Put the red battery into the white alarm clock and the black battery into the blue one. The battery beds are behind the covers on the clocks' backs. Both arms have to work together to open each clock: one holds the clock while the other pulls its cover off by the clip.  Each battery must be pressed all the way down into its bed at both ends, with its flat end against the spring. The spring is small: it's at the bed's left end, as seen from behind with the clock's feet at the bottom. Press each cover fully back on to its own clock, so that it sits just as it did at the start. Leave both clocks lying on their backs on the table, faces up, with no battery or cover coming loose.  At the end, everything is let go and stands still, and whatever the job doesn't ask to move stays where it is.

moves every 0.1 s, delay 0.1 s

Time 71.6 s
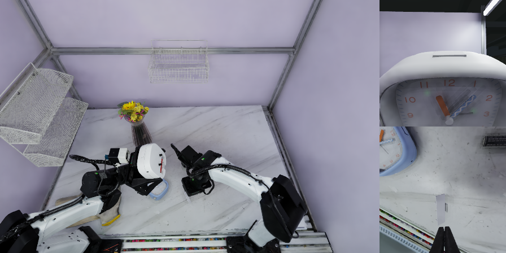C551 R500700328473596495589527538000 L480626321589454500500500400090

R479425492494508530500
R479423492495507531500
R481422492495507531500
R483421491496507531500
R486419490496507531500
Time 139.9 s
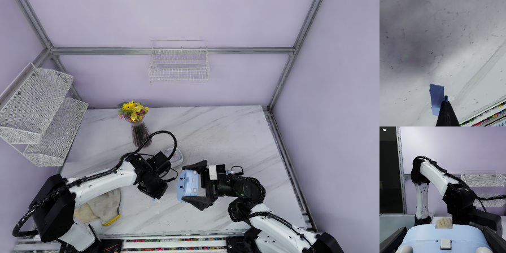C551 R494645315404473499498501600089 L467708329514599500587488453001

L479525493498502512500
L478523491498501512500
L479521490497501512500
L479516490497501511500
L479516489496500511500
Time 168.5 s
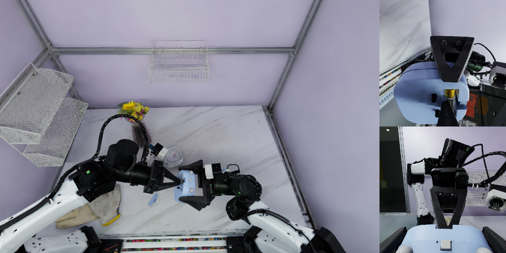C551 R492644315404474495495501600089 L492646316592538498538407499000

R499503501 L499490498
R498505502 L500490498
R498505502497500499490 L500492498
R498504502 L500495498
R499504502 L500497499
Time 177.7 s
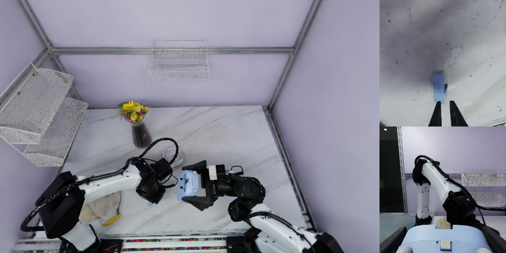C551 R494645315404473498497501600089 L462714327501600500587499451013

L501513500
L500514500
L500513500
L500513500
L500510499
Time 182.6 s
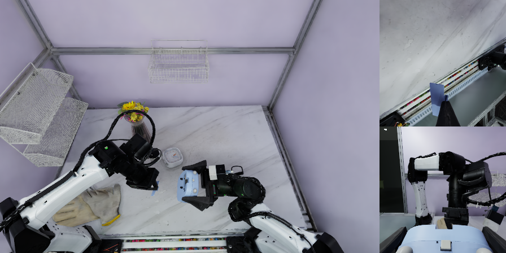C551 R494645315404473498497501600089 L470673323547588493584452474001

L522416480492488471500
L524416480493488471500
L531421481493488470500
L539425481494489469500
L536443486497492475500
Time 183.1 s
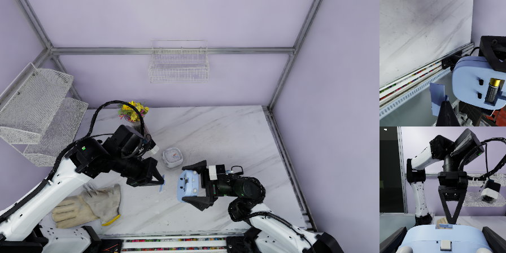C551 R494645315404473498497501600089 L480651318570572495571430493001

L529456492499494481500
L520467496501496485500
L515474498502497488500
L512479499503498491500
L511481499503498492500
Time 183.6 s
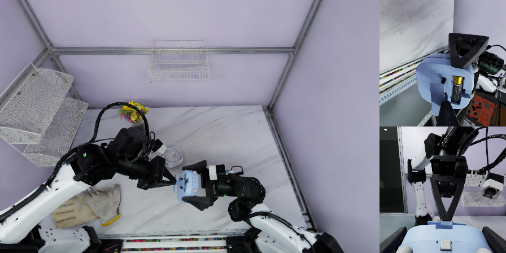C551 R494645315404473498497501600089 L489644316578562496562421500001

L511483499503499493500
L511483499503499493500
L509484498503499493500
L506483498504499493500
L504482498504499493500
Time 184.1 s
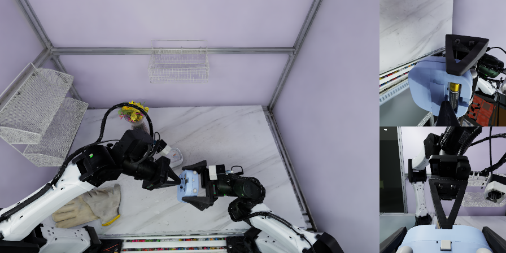C551 R494645315404473498497501600089 L492645316579561496562421501001

L502480498504500493500
L502480498504500493500
L502480498503500493500
L502480498503500493500
L502480498504500493500
L501481497504501493500
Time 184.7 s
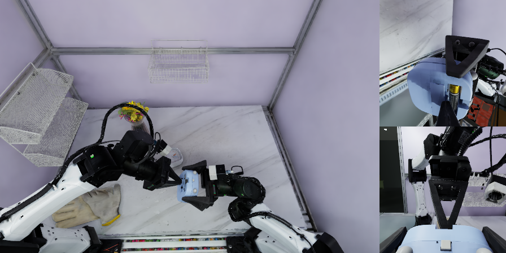C551 R494645315404473498497501600089 L493645316579561497561421501001

L501483497503501494500
L500489498502500497500
L501493499
L501495500
hold
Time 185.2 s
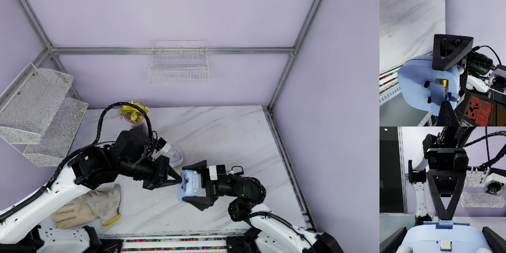C551 R494645315404473498497500600089 L493641315582557499557418498001

L498501500
L498503500
L498503500
L498503500
L498504500
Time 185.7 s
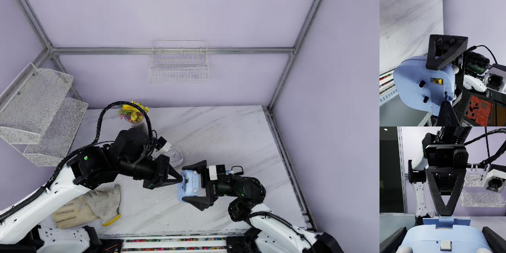C551 R494645315404473498497500600089 L494640316583556499556417498001

L498503500
L499503500
L499502500
hold
hold
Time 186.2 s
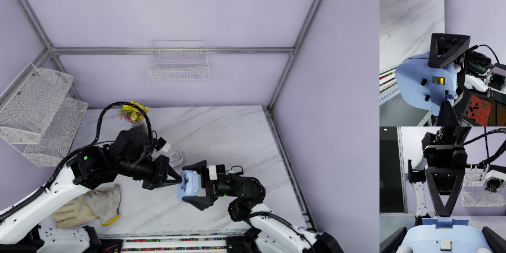C551 R494645315404473498497501600089 L493640315582557499557418498001

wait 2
L504501501
L507502501499500501500
L509503501
L511504501
L511506499
L512504500
L511503500
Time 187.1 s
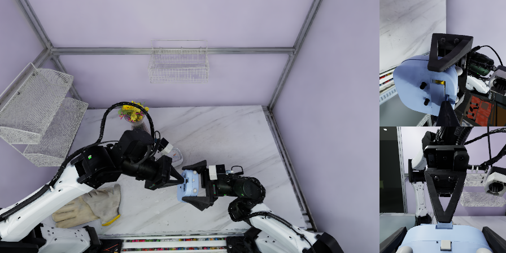C551 R494645315404473498498501600089 L495641315581558498558419499001

L510502501
L509502501
L509502501
L509502500
L509502500
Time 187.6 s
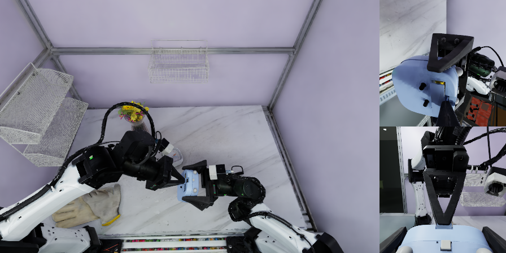C551 R494645315404473498498501600089 L495642315581558499558419500001

L508501500
L505500500
L503499500
L503499500
L503500500
L503500500
L503500500
L503500500
L503500500
L503500500
L503499500
L503499500
L503499500500500499514
L503500500500501499508
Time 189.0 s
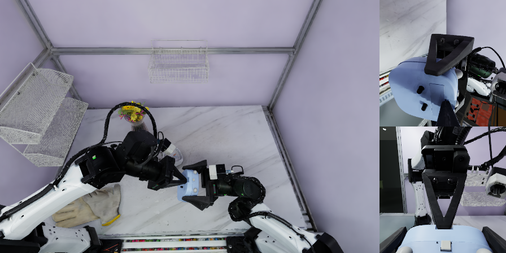C551 R494645316404473498498501600089 L497642316581558499558419499003

L502500499
L500503498
L500503498
L500503498
L500503499
L495500499
L491499499
L488498499
L488498498
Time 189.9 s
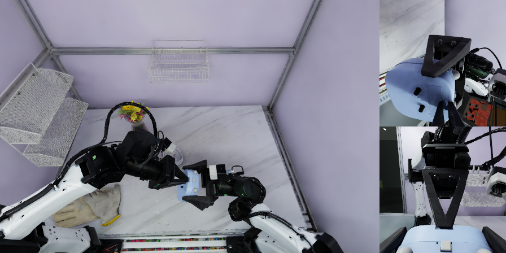C551 R494645316404473498498500600089 L497641316582557499557418499008

L485497498
L483496498
L480495498
L478494498
L477493498
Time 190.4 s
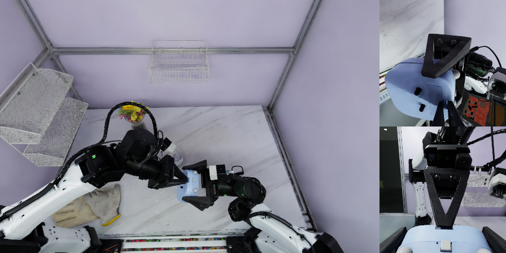C551 R494645315404473498498500600089 L497641316582556497556417499008

L478494497
L480494496
L481493496
L481493496
L481493497
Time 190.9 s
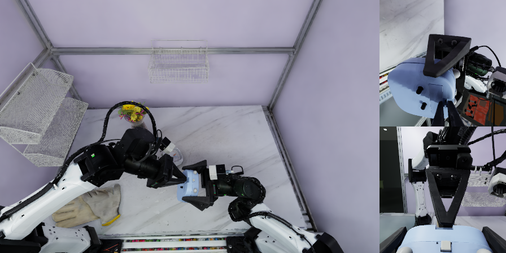C551 R494645315404473498498501600089 L496641316583556496556417499008

L483495496
L488499497
L494505498499499503500
L499507500499499503500
L501505501
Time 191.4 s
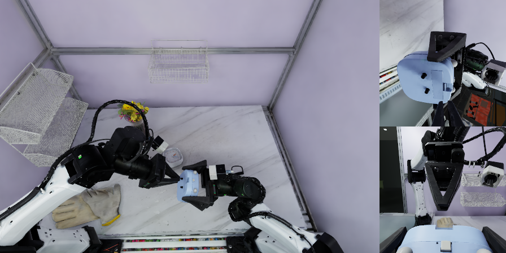C551 R494645315404473498498501600089 L491638315582557498557418498008

L501504502
L501503503
L501503503
L502502502
L502502502
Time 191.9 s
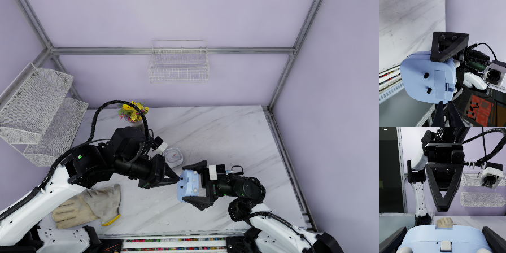C551 R494645315404473498498501600089 L491639315582557499557418498008

L502502502
L501502501
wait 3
R504506500 L493493511501496498500
R508512500 L485486522502491496500
R509514499 L483483523503490496500
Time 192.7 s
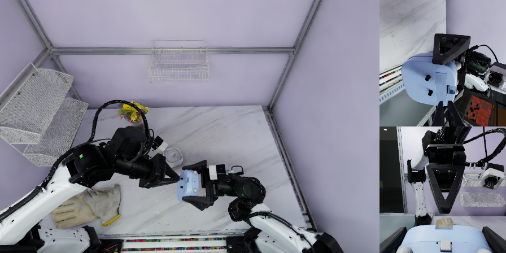C551 R494645316404473499498500600089 L490639317581558501558419500008

R506523497502496494490 L479476523505489494500
R502527496506493488490 L476470522506489493500
R501525495507492487490 L478469519506490493500
R496528496507491484490 L475468520507489493507
R491529498508490483490 L474469519507489493507
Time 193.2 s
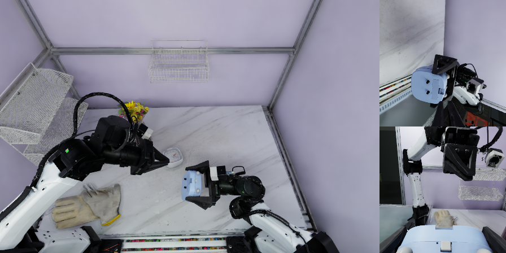C551 R496652317402481497498497600089 L482634329582554516554416506009

R491526499507491484490 L476474515506491494500
R490530501507492483490 L473471516507489494500
R488533501507491481490 L472469514508489494500
R490530500506492483490 L475471511508491494500
R489532498505491482490 L471469511508489494506
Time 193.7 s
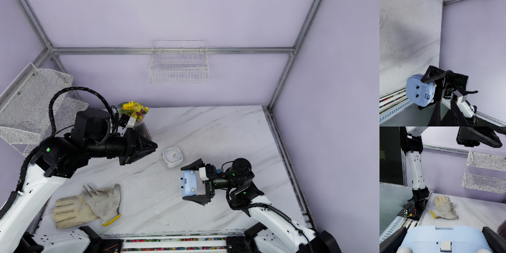C551 R493658321400500490490486599089 L472627338581549533549413509014

R489535496506490481490 L469468510509489495506
R490531496505491483490 L472471508508490495500
R490530497506491483490 L470470506509489495500
R490531496506491482490 L468471505509489496500
R491526496505492485490 L472473505508490496500
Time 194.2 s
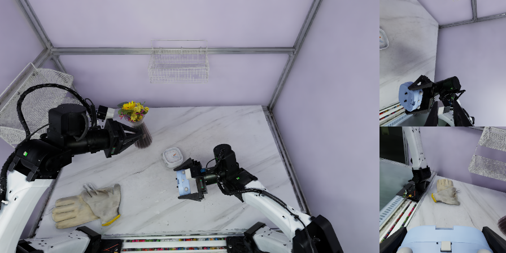C551 R487667323404523485480481596089 L461620344576542550544411510019

R491526496506492484490 L470470503509489496506
R491527496506491483490 L468471501509489497506
R491522496505492486490 L472473500509490497500
R490525498506491484490 L482479496507494498500
R489527498506491482490 L495487493504499498500
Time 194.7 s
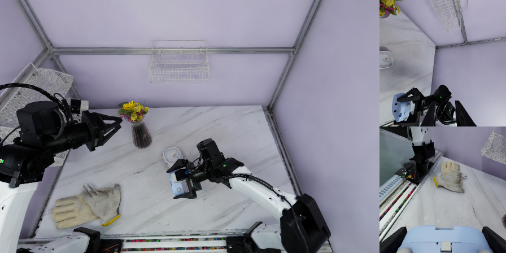C551 R483675326411542482470477593089 L448612349567536565540409510025

R484529500507490479490 L500490494503501499500
R484530500508490478490 L501491494503501499500
R486532500508490477490 L501491494503501499500
R488532500508491477490 L500491495503501499500
R488533501508491476490 L500491495503501499500
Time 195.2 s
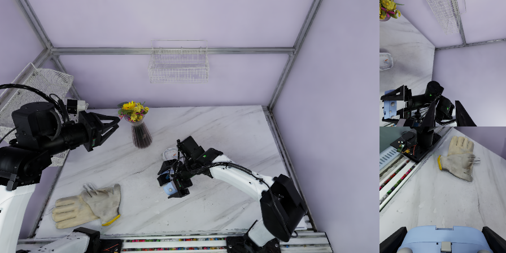C551 R474685329428567481454475585089 L447611348566535567539408509025

R489533501507491476490 L500493495
R489533501507491476490 L501495496
R491533501507492475490 L501498499
R492533499507492475490
R492533499507492474490
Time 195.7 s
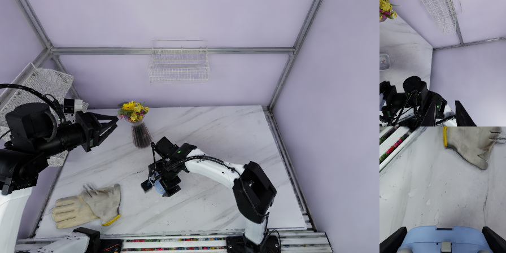C551 R466695333451586487439478576089 L447609346566532567538408506025

R494534499507492474490 L501501502
R496535499507492474490 L500501502
R500534498506492474490 L500501502
R502533497505493475490 L500502502
R505531496504493476490 L500501502
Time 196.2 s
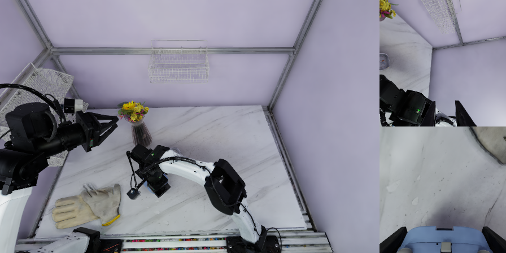C551 R458706337477597498428484567089 L447609346567532567538408506025

R508530494504494477490 L500501501
R512523492501496481490
R514522491499497485490
R514520490497498489490
R512520490496498491490
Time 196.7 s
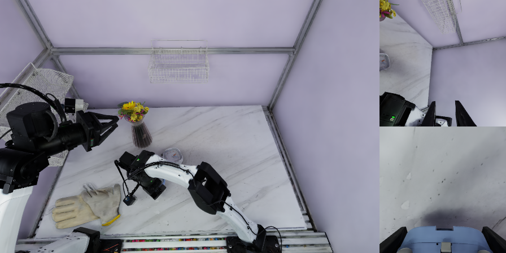C551 R456713338494600505423492563089 L447609347567532567538408506025

R510520490496498492490
R509520489495498493490
R508519488495498494490
R507519488495498495490
R507521488495498495490
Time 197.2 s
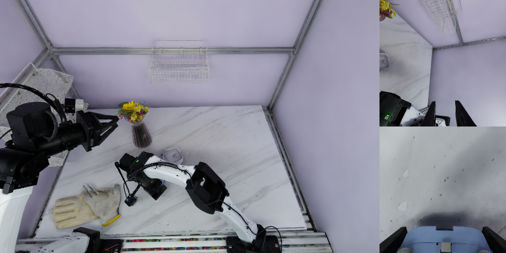C551 R457716339497600506422494563089 L447609347567532567538408506025

R509523487495498494490
R510522486494498494490
R510519486494498494490
R509517486494498494490
R510516486494498494490
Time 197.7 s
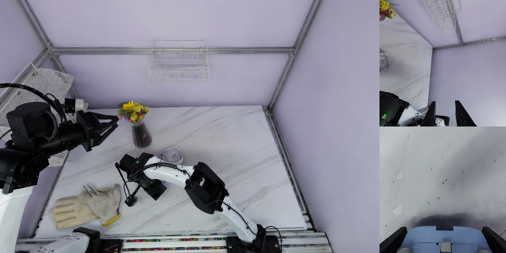C551 R457718339497600507422493563089 L447609347567532567538408506025

R510516486494498494490
R509514487495499495490
R508509491496499496490
R505503494497500498490
R505503494497500498490
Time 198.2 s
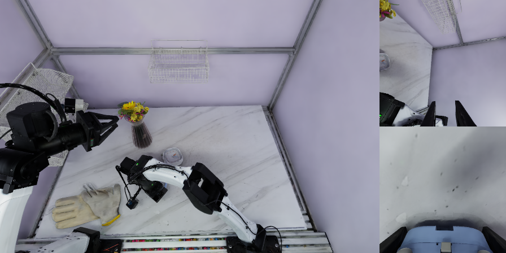C551 R458721337500600505421497562089 L447609347567532567538408506025

R505503494497500498490
R505503494497500498490
R505503494497500498490
R505503494497500498490
R505503494497500498490
R505503494497500498490
R504502495498500498490
R504502495498500498490
R504503495498500498490
R504502495498500498490
R504502495
R504502496
R504502496
R503502496
R503502496
R503502496
R503502496
R503502496
R503502497
R503502497
R503502497
R503502497
R503502497
R502502497
R502502498
R501501500
R500501500498500499514
R500501500498500499506
R498501502499500500505
R496500505
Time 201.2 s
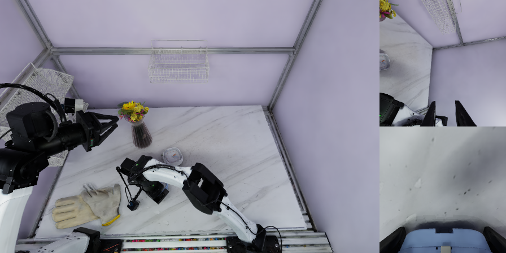C551 R460721336502600502421501562093 L447609347567532567538408506025

R496500505
R496500505
R492487500
R489473496
R486461491
R484450489503500503500
R487445491503501503500
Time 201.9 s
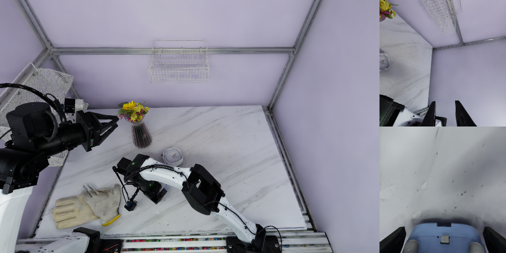C551 R458716333504600500420503560093 L447609347567532567538408506025

R492446494503502502500
R499463499502503500500
R503479501502503499500
R504491502502503499500
R501495503503503500500
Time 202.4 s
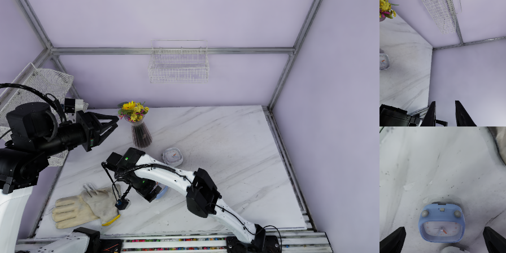C551 R455702330503600500420502560093 L447609347567532567538408506025

R496493505504503503500
R495492506504502504500
R495493506504502504500
R495493506504501503500
R496493505504501503500
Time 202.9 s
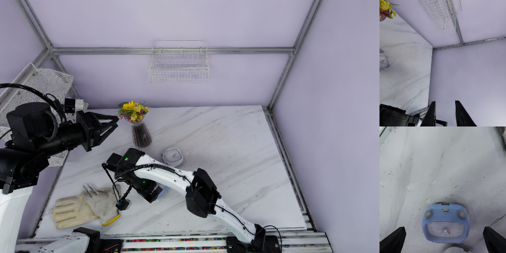C551 R456702330504600500421504561093 L447609347567532567538408506025

R497493504503500503500
R497493503502500503500
R498493501
R500493500
R500493500
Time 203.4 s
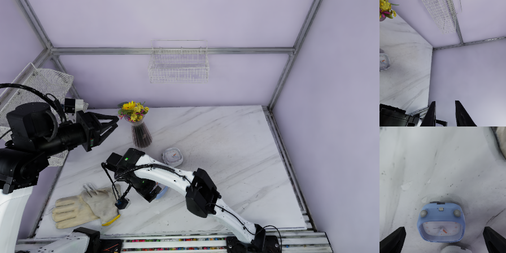C551 R455702331503600502421501562093 L447609347567532567538408506025

R500494499
R501497499
hold
hold
hold
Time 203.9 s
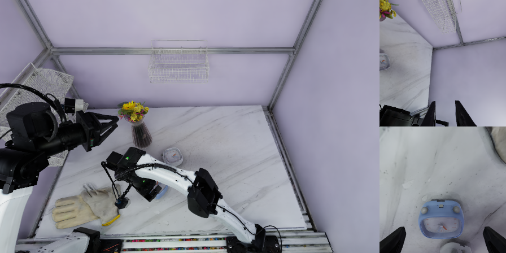C551 R455700331501600503421499562093 L447609347567532567538408506025

hold
hold
hold
hold
hold
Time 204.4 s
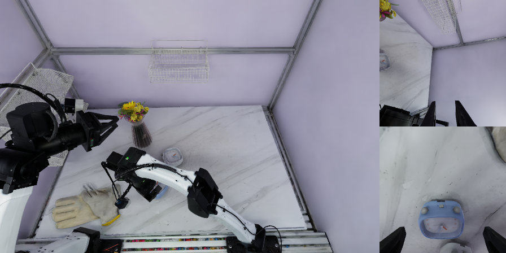C551 R455700331501600503421500562093 L447609347567532567538408506025

hold
hold
hold
hold
hold
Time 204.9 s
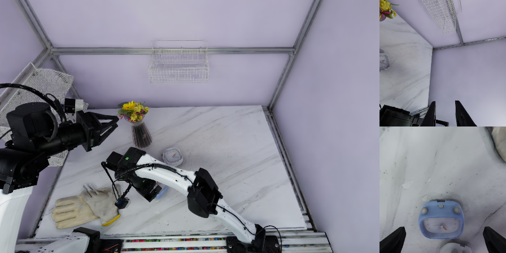C551 R455700331501600503421500562093 L447609347567532567538408506025

hold
hold
hold
hold
hold
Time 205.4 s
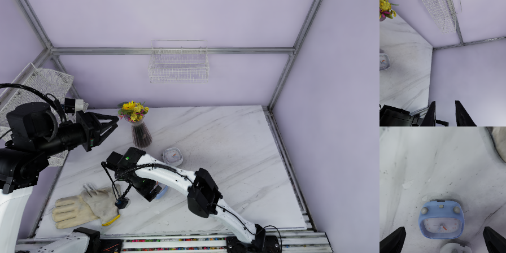C551 R455700331501600503421500562093 L447609347567532567538408506025

done
